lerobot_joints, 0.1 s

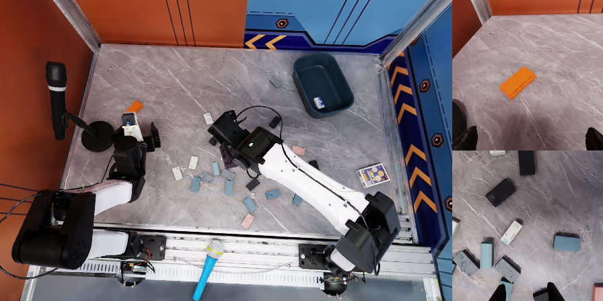R joints 50 108 91 -57 8 29, 286 1 122, 29 11 -95, 34 -94 -1, 38. L joints -3 91 20 47 -17 1, 374 331 74, 89 24 -39, 21 -97 -12, 94. Camera 67 18 818, 31 2 -95, 5 -100 0
{"right_j1.pos": 50.2, "right_j2.pos": 108.5, "right_j3.pos": 90.8, "right_j4.pos": -56.9, "right_j5.pos": 7.9, "right_j6.pos": 29.0, "right_grip.pos": 40, "left_j1.pos": -3.1, "left_j2.pos": 91.0, "left_j3.pos": 19.5, "left_j4.pos": 47.4, "left_j5.pos": -17.0, "left_j6.pos": 0.5, "left_grip.pos": 100}

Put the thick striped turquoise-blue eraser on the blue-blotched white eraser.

{"right_j1.pos": 58.2, "right_j2.pos": 114.7, "right_j3.pos": 92.3, "right_j4.pos": -52.9, "right_j5.pos": 12.5, "right_j6.pos": 40.9, "right_grip.pos": 39, "left_j1.pos": -3.1, "left_j2.pos": 91.0, "left_j3.pos": 19.5, "left_j4.pos": 47.4, "left_j5.pos": -17.0, "left_j6.pos": 0.5, "left_grip.pos": 100}
